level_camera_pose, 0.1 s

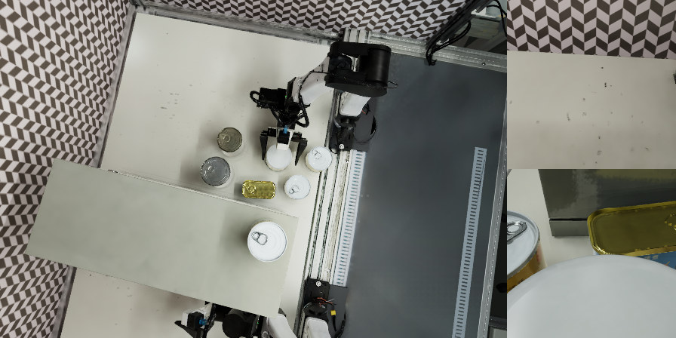R 73 989 130, -16 28 -95, -98 4 18, 95. L -202 918 -280, -98 16 9, 10 0 100, 95. Camera 1038, -1 100 10, 100 1 0
R518747283484528405402504518095 L449729180402516509510500600095

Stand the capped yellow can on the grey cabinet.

R516747282483525405402501518095
